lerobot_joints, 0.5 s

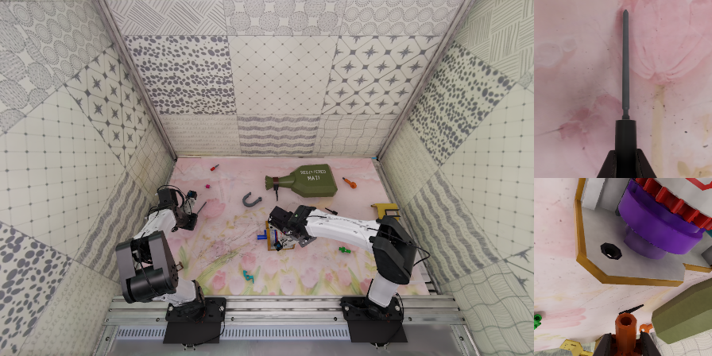R joints 56 102 74 -61 32 -63, 251 -88 96, 43 -29 -85, 83 51 24, 22. L joints 19 85 48 -30 10 32, 312 380 61, 42 -5 -91, -25 -97 -6, 14. Camera -128 62 882, 63 0 -77, 0 -100 0
{"right_j1.pos": 56.4, "right_j2.pos": 101.8, "right_j3.pos": 73.9, "right_j4.pos": -61.2, "right_j5.pos": 31.8, "right_j6.pos": -62.7, "right_grip.pos": 24, "left_j1.pos": 19.0, "left_j2.pos": 85.0, "left_j3.pos": 47.8, "left_j4.pos": -29.6, "left_j5.pos": 9.5, "left_j6.pos": 32.1, "left_grip.pos": 16}

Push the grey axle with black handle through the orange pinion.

{"right_j1.pos": 73.6, "right_j2.pos": 100.1, "right_j3.pos": 63.7, "right_j4.pos": -46.3, "right_j5.pos": 51.4, "right_j6.pos": -37.1, "right_grip.pos": 0, "left_j1.pos": 16.6, "left_j2.pos": 80.5, "left_j3.pos": 49.5, "left_j4.pos": -45.6, "left_j5.pos": 20.1, "left_j6.pos": 55.7, "left_grip.pos": 0}
